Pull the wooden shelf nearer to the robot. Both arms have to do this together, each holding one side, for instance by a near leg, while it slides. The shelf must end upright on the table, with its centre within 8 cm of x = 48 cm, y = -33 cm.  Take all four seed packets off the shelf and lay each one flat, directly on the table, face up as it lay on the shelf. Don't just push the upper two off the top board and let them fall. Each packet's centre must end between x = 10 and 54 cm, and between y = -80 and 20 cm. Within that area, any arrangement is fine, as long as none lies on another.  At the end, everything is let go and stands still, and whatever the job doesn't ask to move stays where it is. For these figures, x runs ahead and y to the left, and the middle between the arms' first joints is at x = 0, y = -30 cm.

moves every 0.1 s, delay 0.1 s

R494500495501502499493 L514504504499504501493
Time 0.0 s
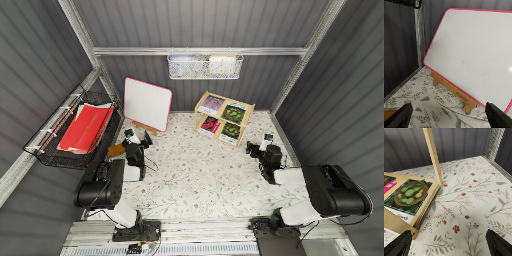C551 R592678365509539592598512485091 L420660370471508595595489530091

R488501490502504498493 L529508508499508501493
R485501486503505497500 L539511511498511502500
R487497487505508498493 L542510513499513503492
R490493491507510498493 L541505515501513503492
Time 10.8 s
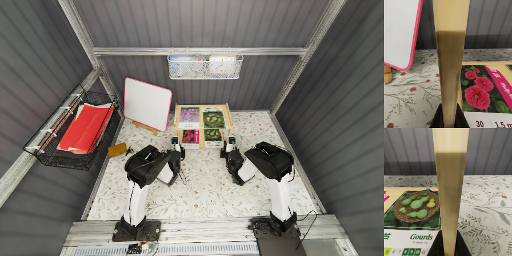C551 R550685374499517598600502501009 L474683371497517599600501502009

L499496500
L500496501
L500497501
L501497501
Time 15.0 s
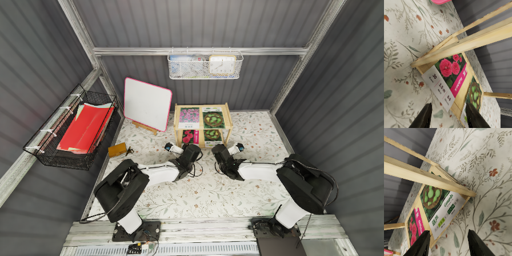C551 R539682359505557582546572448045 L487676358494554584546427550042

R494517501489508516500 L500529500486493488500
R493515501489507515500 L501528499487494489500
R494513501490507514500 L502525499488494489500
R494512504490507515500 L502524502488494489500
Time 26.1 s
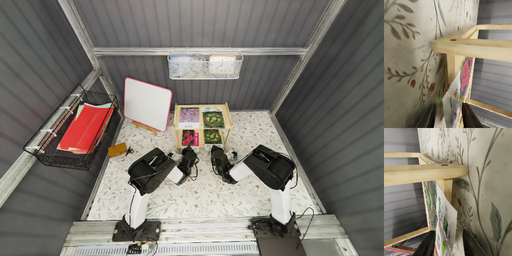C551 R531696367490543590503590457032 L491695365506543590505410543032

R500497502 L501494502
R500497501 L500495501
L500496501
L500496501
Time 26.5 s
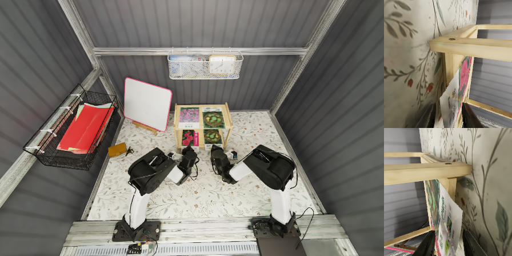C551 R531695367490542590503591458032 L491694365506543590504410543032

L500497500
L500497500
L500498500
L500498500
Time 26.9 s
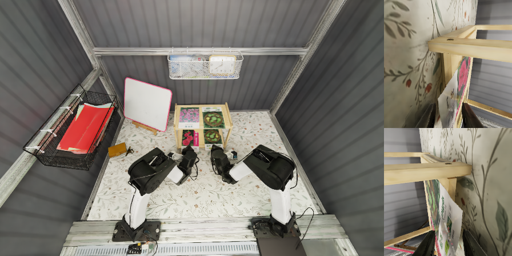C551 R531695367490542590503591458032 L491694365506542590504409542032

L500498500
hold
hold
hold
hold
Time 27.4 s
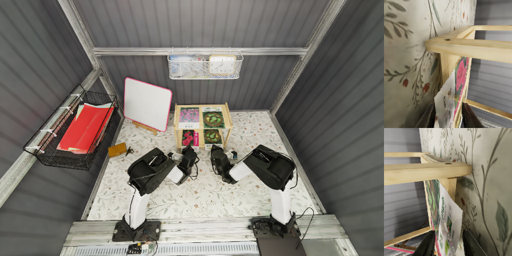C551 R531695367490542590503591458032 L491693365506542591504409542032

hold
R501500500500500500495 L500501500500500500495
R501500500500500500495 L500501500500500500495
R500500500500500500491 L500501500500500500491
R500500499500500500491 L500501499500500500491
R500500500500500500491 L499501499500500501491
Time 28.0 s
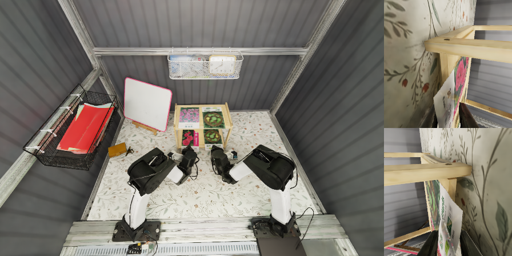C551 R531695367490542590503591458023 L491693366506542591504409541022

R500500500500500500491 L499501500500500501491
R500500500500500500492 L499502500500500501492
R500500499500500500494 L500502499500501501494
R500503499499499499495 L500505498498501501495
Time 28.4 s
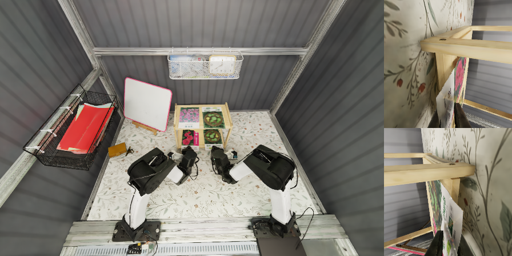C551 R531694367490541591501591459012 L491692366506539592502408539012

R501505498498499499495 L499509497496501503495
R501508497497499498495 L499512496495502503495
R501510496496499498495 L499513495495502503495
R501512496496499497495 L499516494494502503495
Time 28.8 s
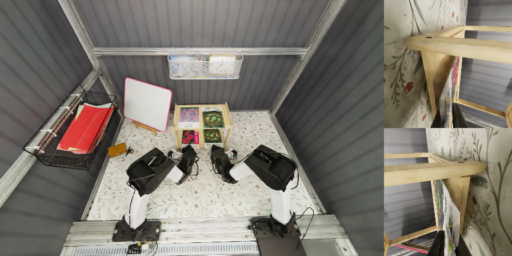C551 R531691368490537592499593462009 L492689367506536593500407536007

R502514495495499497506 L498518493494501504495
R502515495495499497500 L498518493494501504495
R502515495495499497500 L498518494494501504495
R500497493495499497500 L497500493494501503506
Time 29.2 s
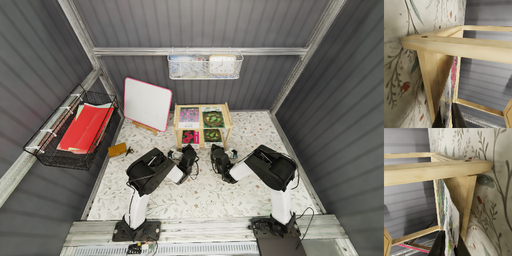C551 R531690369490537592499593463008 L492688367506535593500406535006

R497480492495499497500 L497483491494501503500
R495464492496500497500 L496468490494501503500
R492452494 L496456491496501503500
R492462497 L497465495
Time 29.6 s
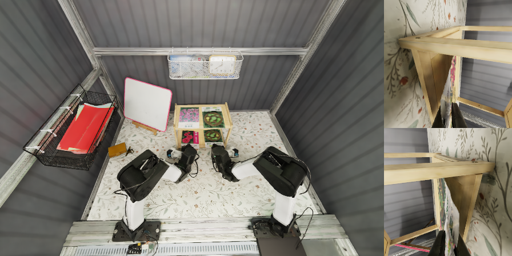C551 R531686367490543590502590457007 L491684365506542591503409542006

R494472500 L500474500
R497480503504501502506 L502480505505499498500
R497481504505501503500 L503481507507499497500
R496480505506501503500 L503481507507499497500
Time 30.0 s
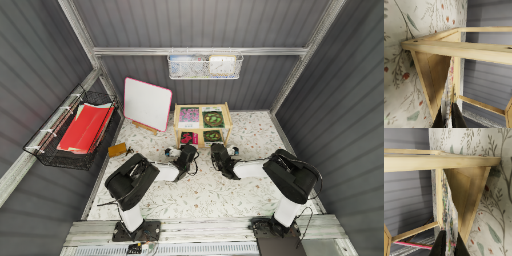C551 R530682365491546588505589454006 L490680363506546588506411546006

R496480505507501503500 L503480507507499497500
R496482505506501503500 L503481506507499497500
R497482505506501503500 L503482506506499497500
R497483505506501503500 L503483506506499498500
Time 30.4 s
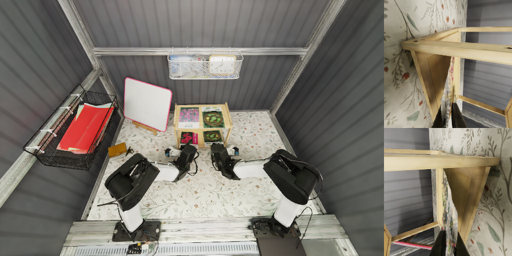C551 R530682365491546588505589454006 L490680363506546588506411546006

R497485505505501503500 L503483506506499497500
R497488505504500503500 L503484506506499497500
R497489505504500503500 L502485505505499497500
R497490504504500503500 L502487504504499497500
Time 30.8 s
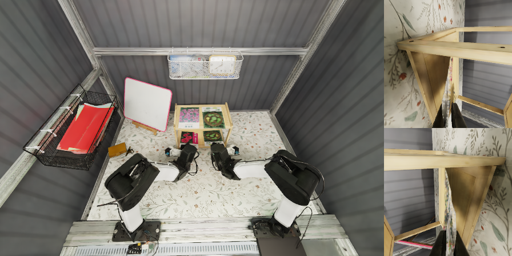C551 R530680365491545589504590456005 L490679363505545589507411545006

R498492503503500502500 L502488504504499497500
R499495502 L502491503503499497500
R500498501 L501495502502499498500
hold
